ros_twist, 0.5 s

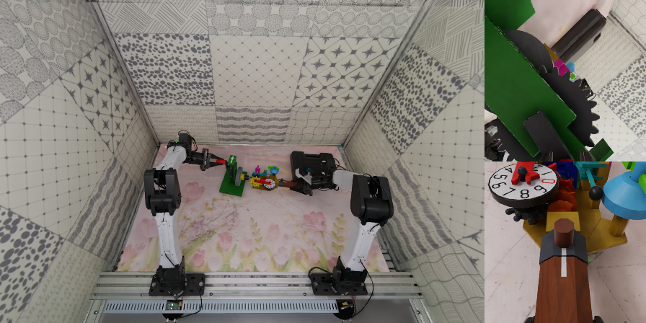R 409 -189 70, 18 87 -46, 98 -21 -1, 32. L 480 168 165, 13 -92 -36, 72 -16 68, 20. Camera -116 76 888, 64 -1 -77, 0 -100 2

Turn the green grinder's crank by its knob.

right_twist: {linear: {x: 0.000, y: 0.000, z: 0.000}, angular: {x: 0.00, y: 0.00, z: 0.00}}
right_gripper: {position: 0.000}
left_twist: {linear: {x: 0.023, y: -0.004, z: -0.025}, angular: {x: 0.03, y: 0.04, z: 0.01}}
left_gripper: {position: 0.000}
